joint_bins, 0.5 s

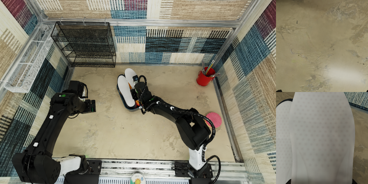R joints 40 115 77 4 15 5, 457 17 120, 77 31 -56, 41 -91 7, 59. L joints -4 79 70 -67 -4 -14, 280 299 172, 23 6 -97, 19 -98 -1, 90. Camera -19 -8 910, 49 2 -87, 2 -100 -1

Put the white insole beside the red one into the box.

128 133 123 140 127 126 146 128 128 128 128 128 128 250
